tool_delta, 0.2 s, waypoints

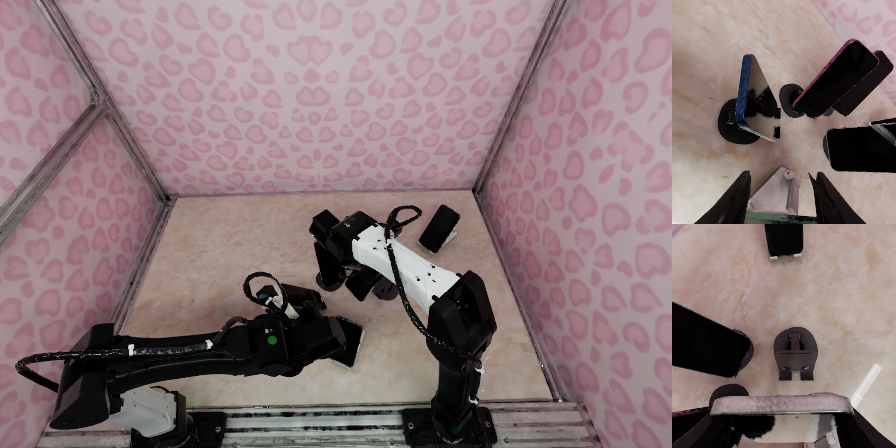R 85 705 454, 40 83 40, 62 8 -78, 71. L -83 717 327, 5 64 76, 74 -53 40, 44. Camera 882, -1 77 64, 100 2 0

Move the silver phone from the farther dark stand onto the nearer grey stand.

R504509499494504496489 L505501497497503498499
